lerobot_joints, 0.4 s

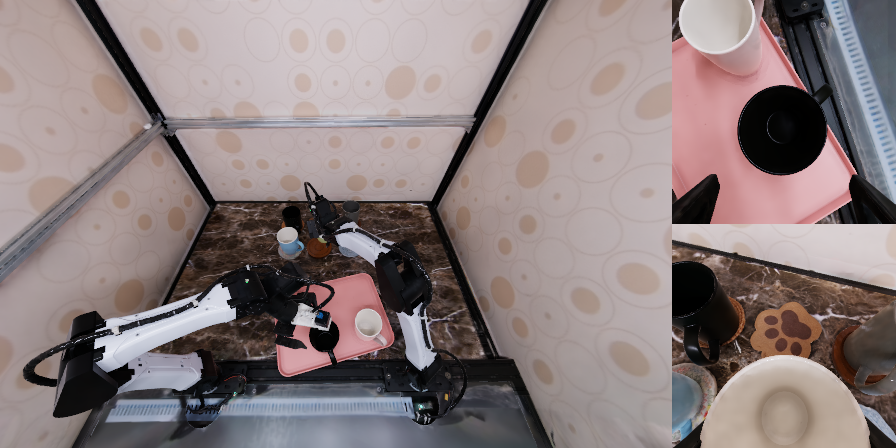R joints 35 122 98 -22 17 13, 494 -15 130, 70 15 -70, 25 -97 4, 81. L joints -57 79 61 -51 23 45, 106 13 151, -16 -49 -86, -96 30 1, 95. Camera -61 -58 798, 64 -1 -77, -1 -100 0
{"right_j1.pos": 35.2, "right_j2.pos": 122.3, "right_j3.pos": 98.0, "right_j4.pos": -22.1, "right_j5.pos": 16.7, "right_j6.pos": 13.1, "right_grip.pos": 85, "left_j1.pos": -57.3, "left_j2.pos": 79.3, "left_j3.pos": 60.6, "left_j4.pos": -50.6, "left_j5.pos": 23.5, "left_j6.pos": 45.2, "left_grip.pos": 99}

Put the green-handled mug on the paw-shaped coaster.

{"right_j1.pos": 34.5, "right_j2.pos": 123.2, "right_j3.pos": 102.2, "right_j4.pos": -20.2, "right_j5.pos": 14.4, "right_j6.pos": 12.0, "right_grip.pos": 70, "left_j1.pos": -58.8, "left_j2.pos": 80.5, "left_j3.pos": 59.2, "left_j4.pos": -48.9, "left_j5.pos": 20.6, "left_j6.pos": 43.2, "left_grip.pos": 100}
